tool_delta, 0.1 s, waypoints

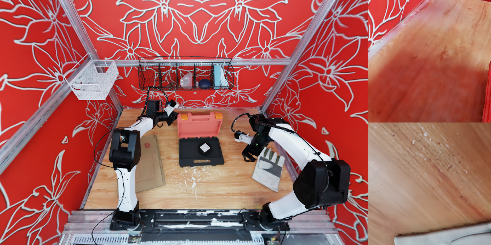R 352 667 345, 2 100 -1, 69 -1 73, 96. L -33 632 592, 87 32 38, 41 -1 -91, 0. Camera 787, 0 76 65, 100 1 0

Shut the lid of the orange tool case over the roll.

R496495494502501502501 L500500500501500500500
